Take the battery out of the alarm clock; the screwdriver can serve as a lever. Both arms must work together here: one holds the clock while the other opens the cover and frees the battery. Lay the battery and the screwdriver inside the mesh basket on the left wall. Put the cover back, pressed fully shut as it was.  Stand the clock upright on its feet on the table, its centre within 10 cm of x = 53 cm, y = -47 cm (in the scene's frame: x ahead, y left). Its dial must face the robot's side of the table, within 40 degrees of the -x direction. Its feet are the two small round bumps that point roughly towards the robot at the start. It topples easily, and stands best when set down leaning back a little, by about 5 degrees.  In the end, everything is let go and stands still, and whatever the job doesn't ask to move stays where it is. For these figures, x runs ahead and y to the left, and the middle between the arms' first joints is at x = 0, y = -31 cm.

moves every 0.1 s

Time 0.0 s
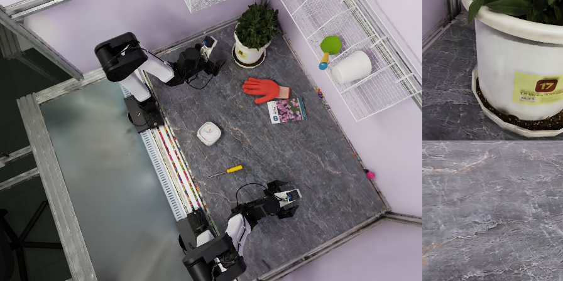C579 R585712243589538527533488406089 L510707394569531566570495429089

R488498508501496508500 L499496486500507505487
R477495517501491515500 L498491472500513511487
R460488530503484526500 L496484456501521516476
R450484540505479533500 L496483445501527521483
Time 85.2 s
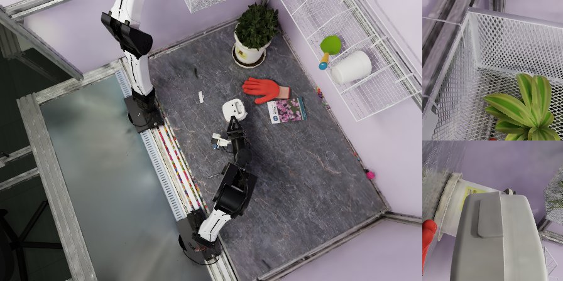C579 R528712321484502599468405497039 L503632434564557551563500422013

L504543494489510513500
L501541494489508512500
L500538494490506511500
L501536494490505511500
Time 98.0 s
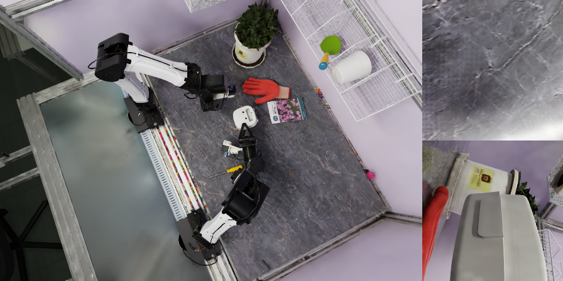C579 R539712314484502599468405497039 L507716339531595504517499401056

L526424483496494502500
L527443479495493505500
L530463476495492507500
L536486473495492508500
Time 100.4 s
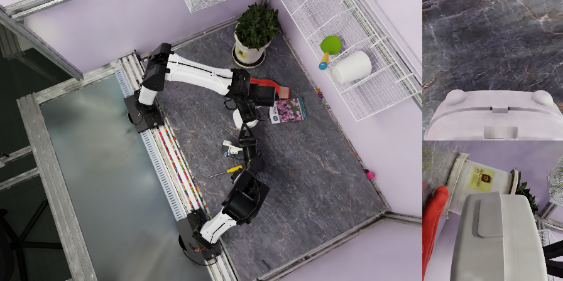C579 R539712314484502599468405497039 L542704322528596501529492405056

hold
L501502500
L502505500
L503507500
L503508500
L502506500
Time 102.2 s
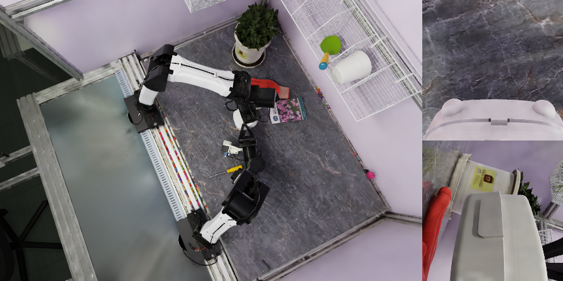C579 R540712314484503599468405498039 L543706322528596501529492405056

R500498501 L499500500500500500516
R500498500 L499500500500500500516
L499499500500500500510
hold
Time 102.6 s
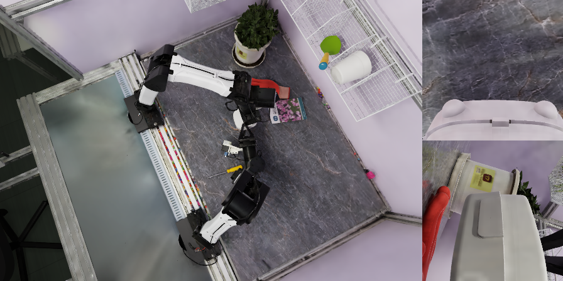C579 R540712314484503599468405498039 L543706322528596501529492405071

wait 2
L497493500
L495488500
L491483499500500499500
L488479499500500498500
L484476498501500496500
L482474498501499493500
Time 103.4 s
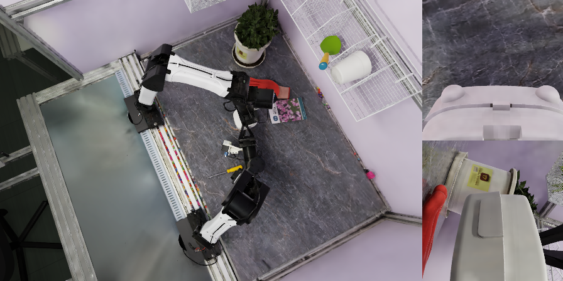C579 R540711314484502599468405497039 L541706322527596501529493404071

L487476499501499493500
R500502500 L496479500500499493500
R500502501 L502482501499499494500
R500502501 L502486501499499495500
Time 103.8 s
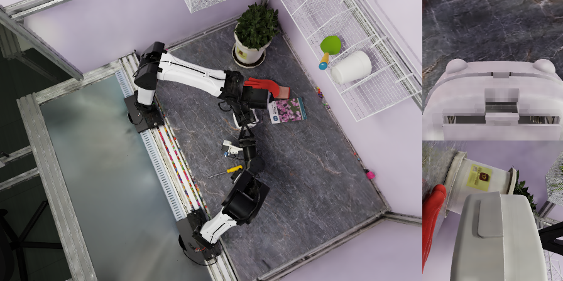C579 R540711314484502599467406496039 L537703321530595502528493404071

R500502501 L501487501499499496500
R500502500 L501487501499499496500
R500502500 L501487501499499496500
R500502500 L501489501499499497500
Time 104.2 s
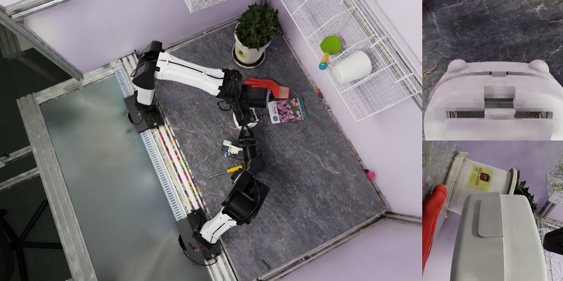C579 R540711314484502599468405497039 L538700321532595502528492404071

L501494500
hold
hold
hold
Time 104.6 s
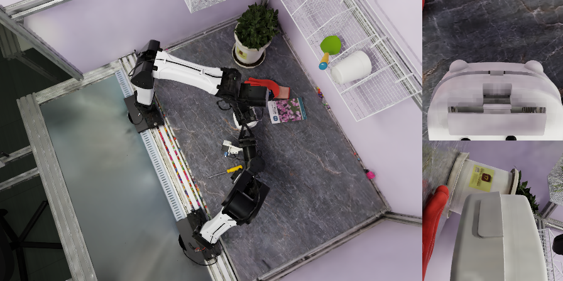C579 R540712314484503599468405497039 L538699321533594502529491405071

hold
L502501500501500500495
L504501501501500500495
L505502502500500500494
L507502502500500500494
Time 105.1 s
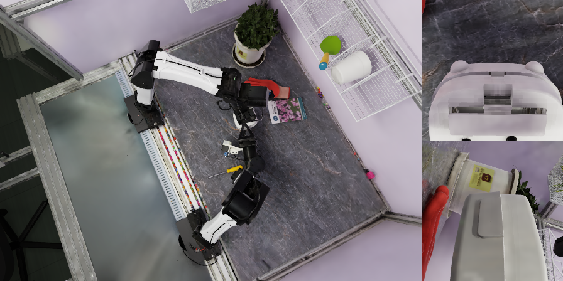C579 R540712314484503599468405497039 L538699321533594502529492405066

L508505501500501500494
L509509501500500500494
L510515501500500501494
L510518502500500501494
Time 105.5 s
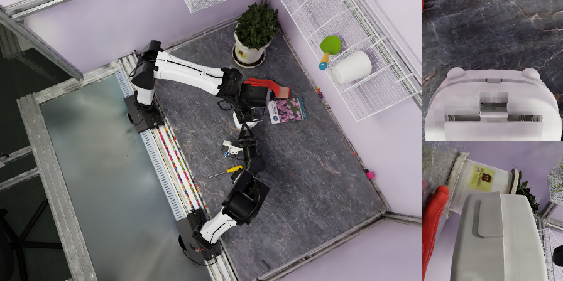C579 R540712314484503599468405497039 L539700321534594502529491405056

L508517502500500501494
L506514502500500501494
L505515502500501502494
L504518502501501503494
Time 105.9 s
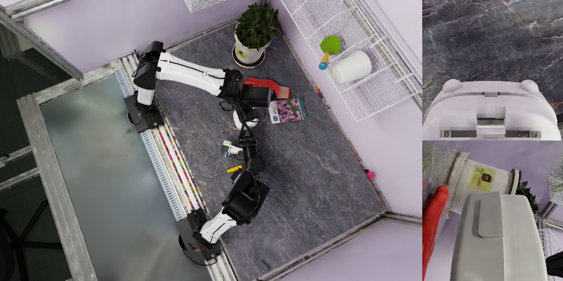C579 R540712314484503599468405497039 L541700321536593502529491405049

L504521502501501503494
L504521502501501503494
L504520502500501502494
L503520502501501502494
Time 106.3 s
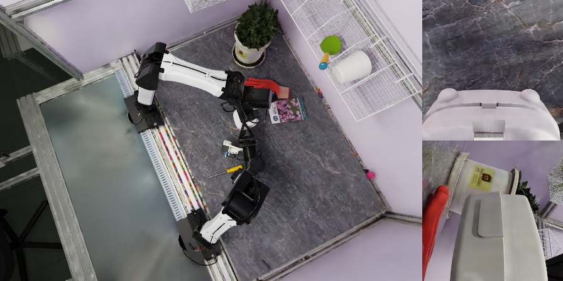C579 R540712314484503599468405497039 L542703321536593502529490405040

L501519503501501503494
L500516502501501503494
L500515502501501503494
L499515503501501503494
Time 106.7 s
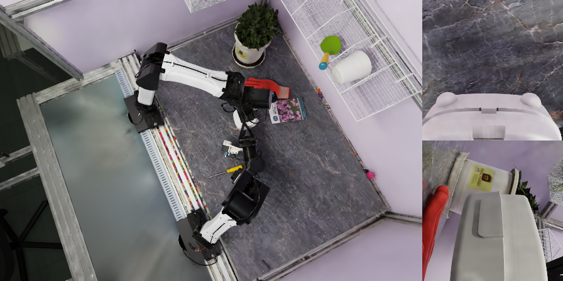C579 R540712314484503599468405497039 L543704321536593502529490405031

L499515502501501503495
L499513502501501503500
L499508502
R500498500 L499505501
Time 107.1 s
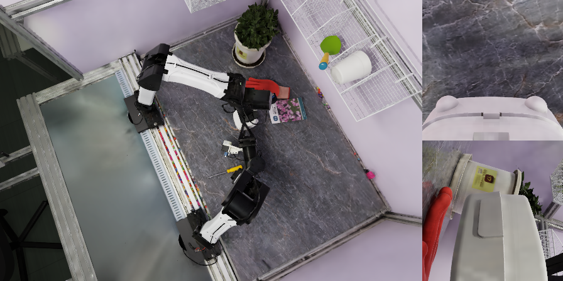C579 R540712314484504599469405498039 L543706321534594502529492405028

R500497500 L498504501
R500498500 L499502501
R500498500
R500498500
R500498500
R500498500
R500498500
R500498500 L496491500
R500498500 L493483500
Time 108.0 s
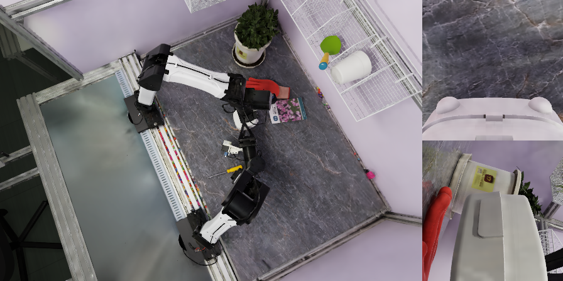C579 R540712314484503599469405498039 L542707322533594502528492404028

R500498500 L483475498
R500498500 L475466496
L471462494
R501503500 L469462493
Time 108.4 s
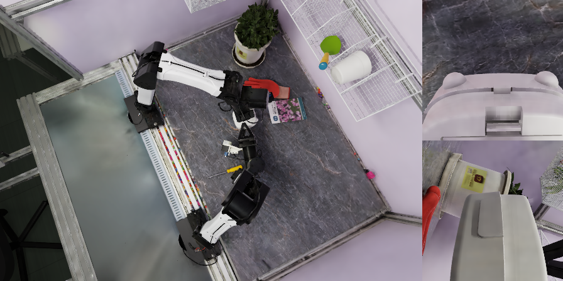C579 R539710314482500598466406494039 L537702321532595502528493404028

R501506500498501503490 L476471495
R501507500497501503490 L486480495
R501507500497501503490 L493486497
R502507500497501503490 L495488497
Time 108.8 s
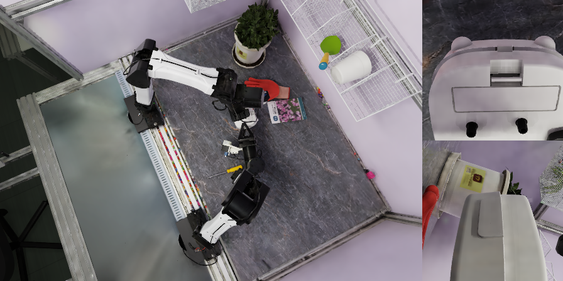C579 R539710314483500598466406494039 L533699321531595502528493404028

R501507500497501503490 L496487497499499497500
R501506500497501503490 L497487497499499497500
R501505500 L498487497499499497500
R500503500 L499489498500499497500
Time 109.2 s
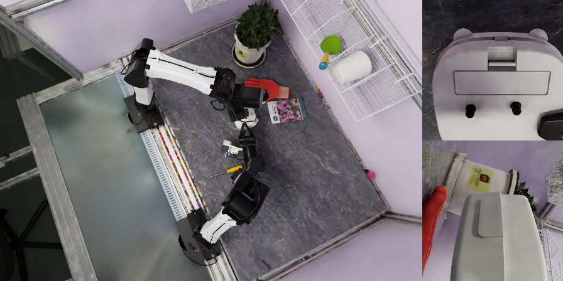C579 R540711314483502599468405497039 L532697320532595502529492405028

L500493499
L501497500
hold
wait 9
R512498494498500510490
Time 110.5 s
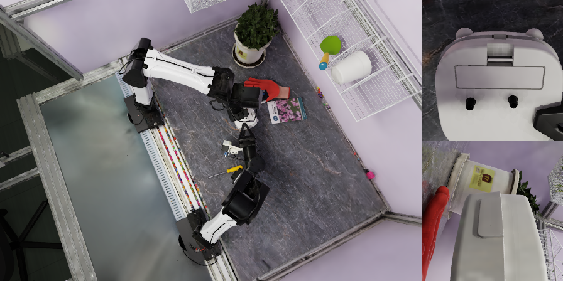C579 R540712314484503599469405498039 L532696320533594503529492405028

R524495488496501521490
R542492479492502538490 L498498487501500498505
R553487474491502550490 L494498474502500496505
R556486473489501558490 L489497460503500494511
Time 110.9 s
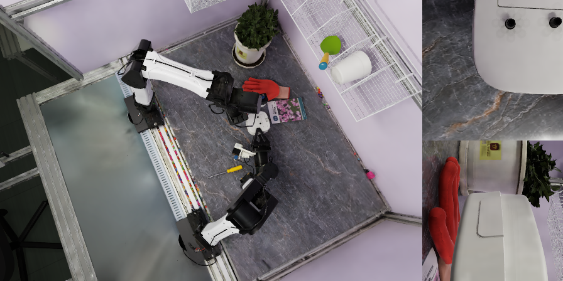C579 R555709307490505599503400505039 L531696315535594504528494404034

R554489473488500563490 L486497455503498492508
R550496472487498567490 L485500457504496491505
R548502472486497570490 L486503459504494491500
R547510471486497572490 L488508461505493491500
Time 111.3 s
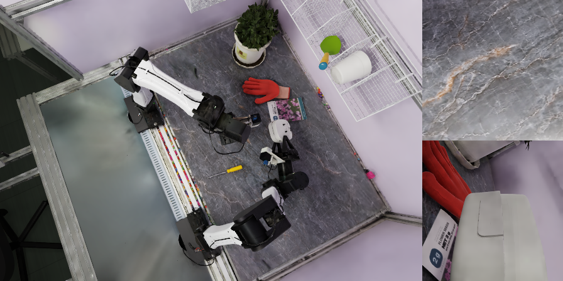C579 R577704298492509599557419512039 L526695297542590506525495403040

R547515470486497573490 L489512462505493491500
R542523471486497572490 L489521464505493492500
R538534472485497572490 L490530465506492493500
R524540477487496563490 L490539466507493494500
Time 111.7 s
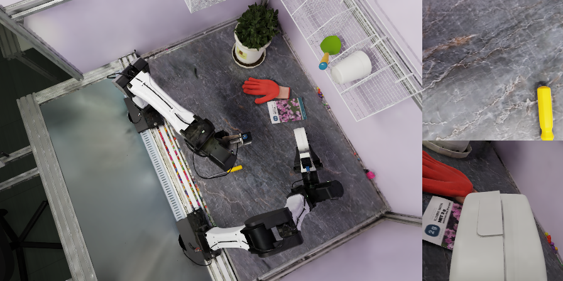C579 R598704289490514599592463515039 L522696283551586509526495404040

R513540482490496554490 L491541466507493494500
R497541489494495540490 L491541467506493493507
R490540494497495528490 L491539468506493492507
R486530498499495518490 L492537467506494492507
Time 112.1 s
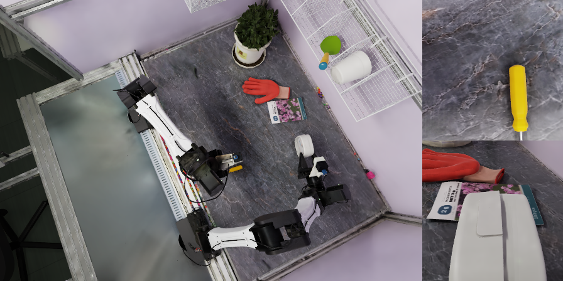C579 R602713285487518597599495514039 L518707270555582515528499404047

R488518499501495512490 L493534467505494491500
R490510500502495509490 L496527471504495492500
R490509500502495508490 L497522478503495492500
R490509500502495508490 L500514490503495494500
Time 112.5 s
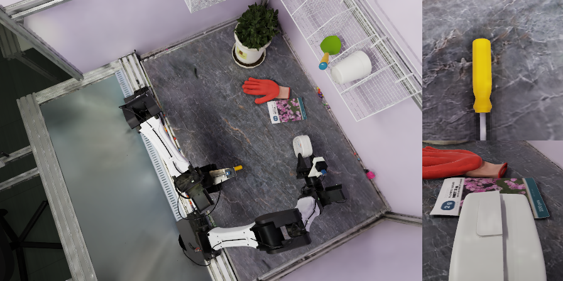C579 R602715285486518597599499515039 L515715259560578518530500405049

R490509500502495507490 L502510498503496496500
R492508500502495506490 L503508503503497498500
R495505500502496504490 L502508505504498499500
R497500500502498502490 L501510505504499500500
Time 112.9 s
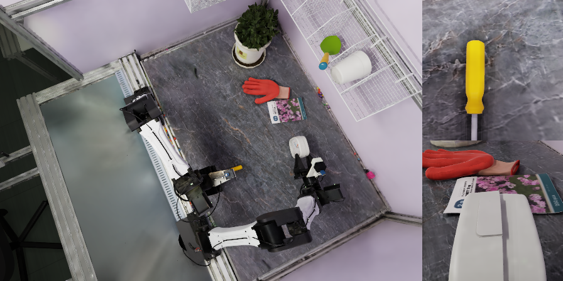C579 R600717285481516597598506518039 L515714258561577519532498405049

R499497500 L501510505504499500500
R500497500 L501510504504499500500
L500507503
L500504502
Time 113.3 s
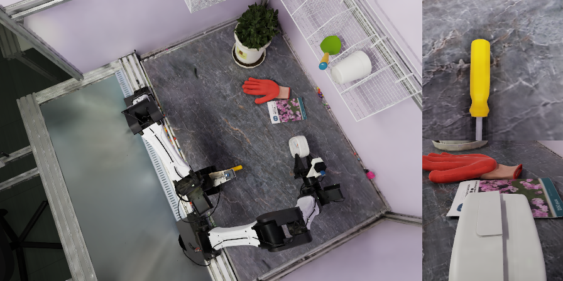C579 R599717285480515597598505519039 L516717259561576522532501405049

L500500502
hold
hold
hold
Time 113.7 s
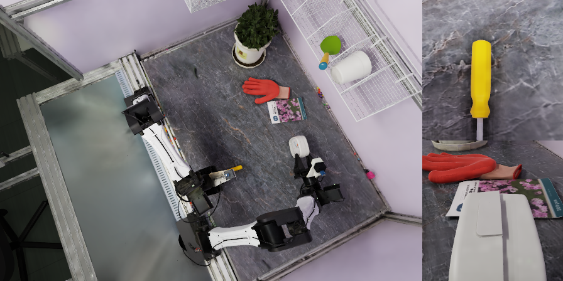C579 R599717285480515597598505519039 L516717259561576522533501405049

hold
hold
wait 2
R501501500499500499509 L506507505
R501504500 L513515509
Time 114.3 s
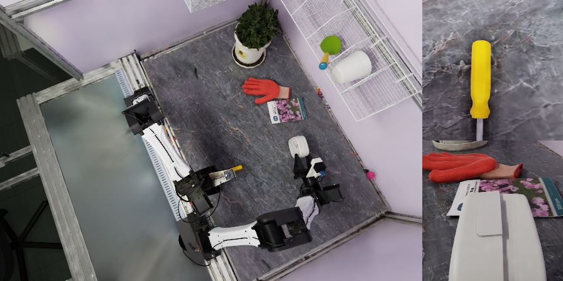C579 R599717285480515597598505519039 L516718259562576522533501406049

R501506500 L519524515
R502508501 L524529518
R502508501 L522530513
R502507501 L518529507
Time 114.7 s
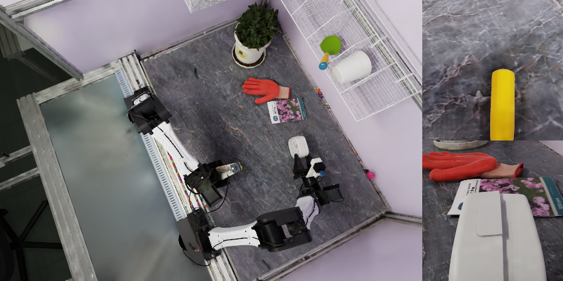C579 R599717285480515597598505519039 L523724266562575525535502406049

R502508500 L512526501499503501500
R502508500 L509523499498503502500
R502508500 L507521498498502502500
R502507501 L506522500498502502500
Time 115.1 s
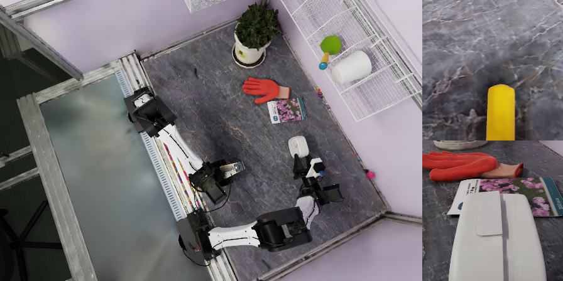C579 R599717285480515597598505519039 L527728267562574524535501406049

R502507501 L505523500499502503500
R502506501 L504524501499502503500
R502503501 L502520500499502503500
R502500501 L500515499499502503500
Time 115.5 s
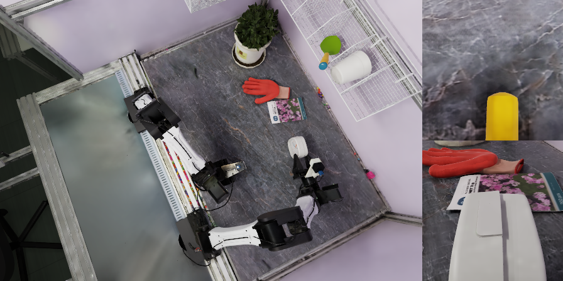C579 R599719285480515597598505519039 L528731267562574524535501406049

L499512499499502503500
L498511499499502503500
L498512499499502503500
L498511499499502503500
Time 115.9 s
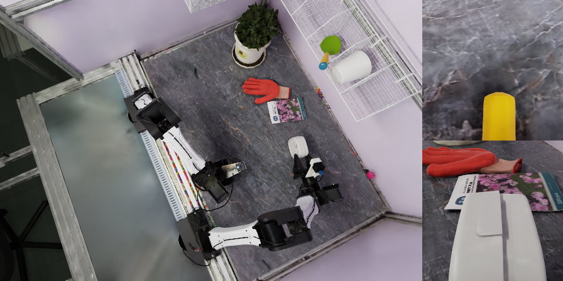C579 R599719285481516597598504519039 L528732267562575523534501406049

L498510500500502503500
L498507500
L499504500
hold
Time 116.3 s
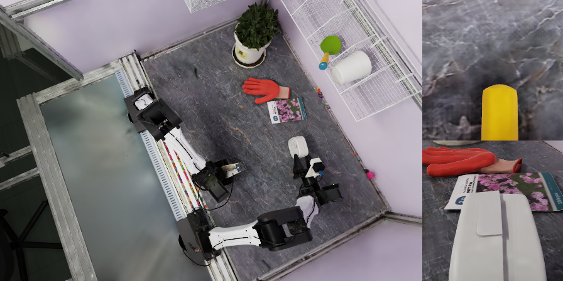C579 R599719285481516597598504519039 L528734267561576522533501406049

hold
hold
hold
R500500500500500500514 L500500501500500500494
